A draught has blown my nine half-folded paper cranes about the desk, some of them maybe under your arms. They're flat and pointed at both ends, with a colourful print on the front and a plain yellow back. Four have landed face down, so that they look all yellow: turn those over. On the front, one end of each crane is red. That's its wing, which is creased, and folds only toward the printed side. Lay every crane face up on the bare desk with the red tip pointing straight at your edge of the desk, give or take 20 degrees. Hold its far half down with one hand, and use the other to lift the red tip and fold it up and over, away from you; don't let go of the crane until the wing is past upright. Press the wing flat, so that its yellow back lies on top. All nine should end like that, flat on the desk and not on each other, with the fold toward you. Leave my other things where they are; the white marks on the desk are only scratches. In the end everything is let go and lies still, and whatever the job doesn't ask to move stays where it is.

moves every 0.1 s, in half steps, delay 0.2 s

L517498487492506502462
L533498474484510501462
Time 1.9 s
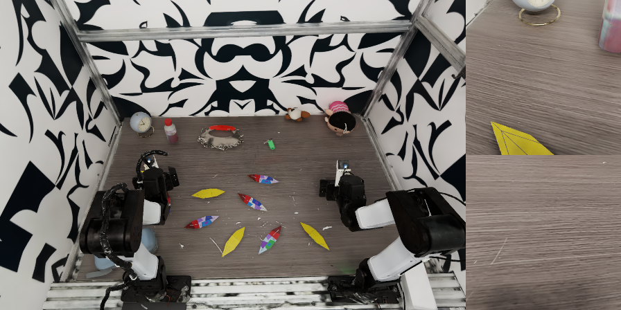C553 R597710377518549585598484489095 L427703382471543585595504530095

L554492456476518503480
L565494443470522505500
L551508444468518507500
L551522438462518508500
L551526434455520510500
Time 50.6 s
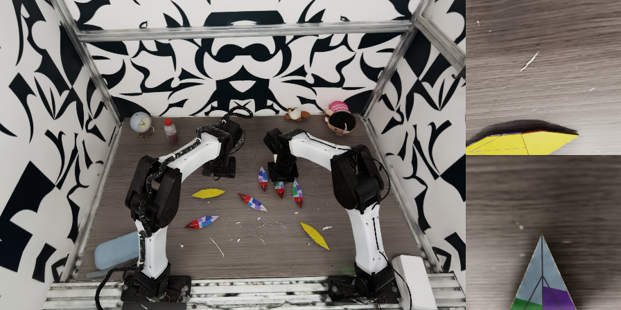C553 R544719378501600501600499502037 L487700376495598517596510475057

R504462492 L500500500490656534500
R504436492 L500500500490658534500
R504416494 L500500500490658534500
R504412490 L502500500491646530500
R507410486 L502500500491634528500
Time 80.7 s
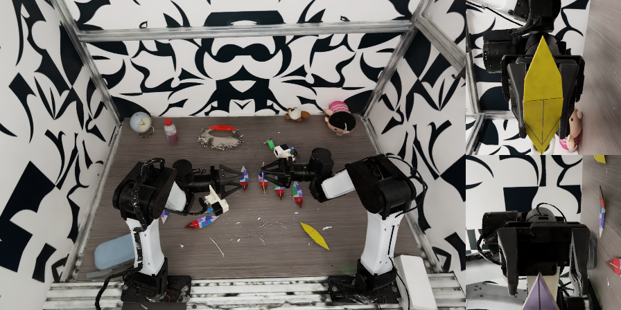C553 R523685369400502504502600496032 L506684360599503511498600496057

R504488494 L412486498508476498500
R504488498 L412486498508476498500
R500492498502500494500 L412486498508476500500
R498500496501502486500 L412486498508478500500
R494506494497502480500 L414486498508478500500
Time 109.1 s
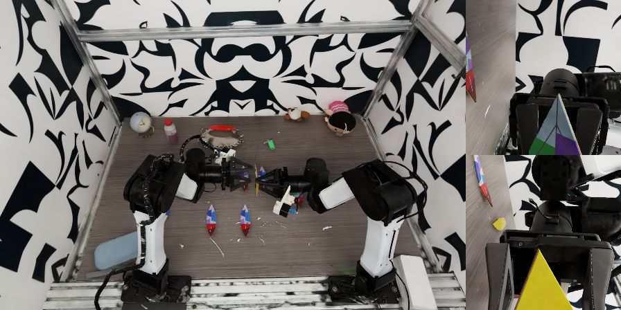C553 R519687359400502501498400507032 L516688369600503502503400507064

R500476506508498504500 L502478492512506495500
R500484502 L502482492512506497500
R500490500 L510486492510506496500
R500492500 L518488495508504498500
R500492500 L522490499506502498500
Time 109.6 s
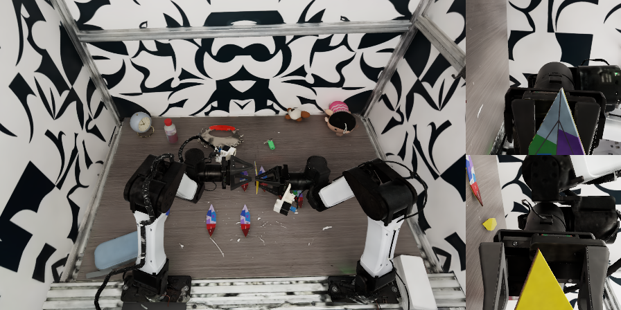C553 R519684360400500499500400502032 L516686368600501500501400504064

R500492500 L522494503
R500492500 L516494509
R500494500 L516496511
L517498513
L515500515
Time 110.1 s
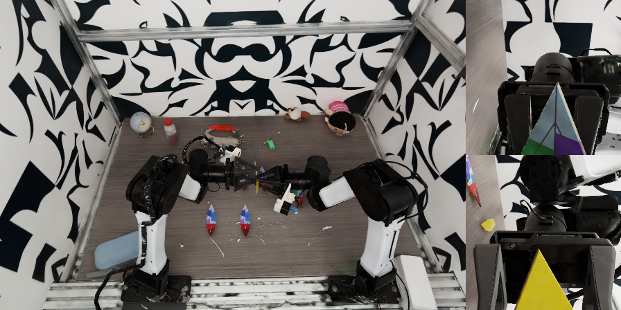C553 R519684359400500499500400502032 L520685366600500497500400502064

L511500515502496500492
L505502516502494500492
L505502514502494500487
L503502514502494500491
L503502512502496500489
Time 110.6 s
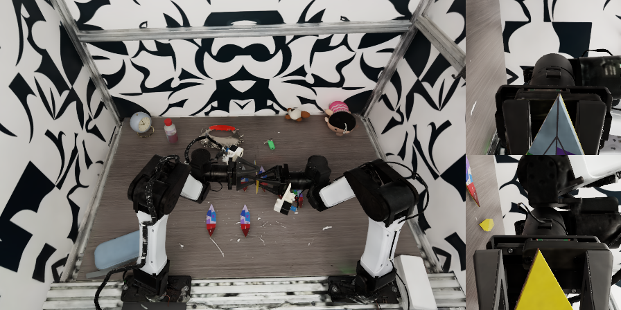C553 R519683359400500499500400502032 L522684366600500496500400502055

L504500510502496500494
L504500508502498500482
L502500504500498500485
L500502502500500500491
hold
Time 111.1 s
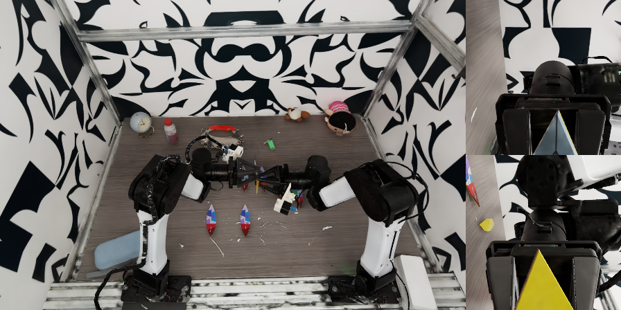C553 R519683359400500499500400502032 L522684368600500498500400501032

hold
hold
L500500500500500500506
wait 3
R500500500502500500526
R500500500502500500526
R500500500502500500516
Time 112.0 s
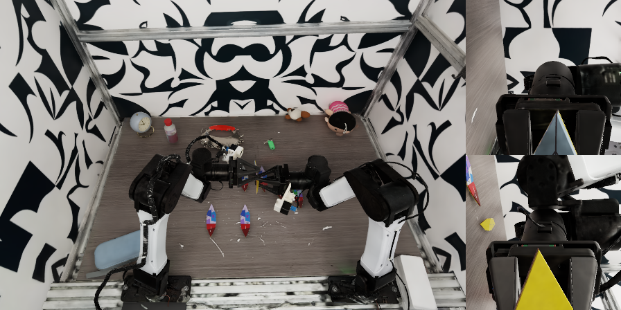C553 R519683360400500499500400503041 L522685368600500499500400501032

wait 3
R512500499 L494500500
R524500499 L488500499
R542500498 L472500499
R556502495 L460500496
R543502490 L458502500500500510500
